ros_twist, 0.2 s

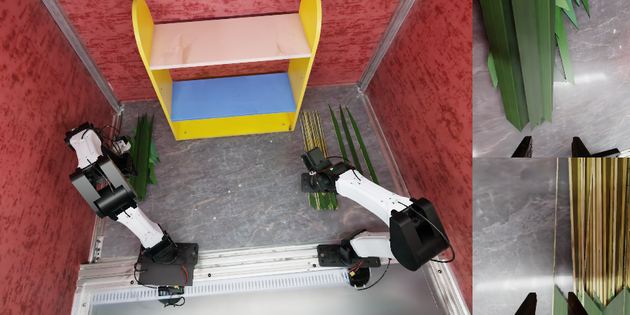R 240 -199 53, 31 0 -95, 0 -100 0, 22. L 256 454 101, -1 -28 -96, 10 -96 28, 30. Camera -150 47 968, 48 3 -88, 1 -100 -2

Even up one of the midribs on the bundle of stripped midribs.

right_twist: {linear: {x: -0.002, y: 0.002, z: 0.001}, angular: {x: 0.01, y: -0.01, z: 0.01}}
right_gripper: {position: 0.022}
left_twist: {linear: {x: 0.000, y: 0.000, z: 0.000}, angular: {x: 0.00, y: 0.00, z: 0.00}}
left_gripper: {position: 0.030}
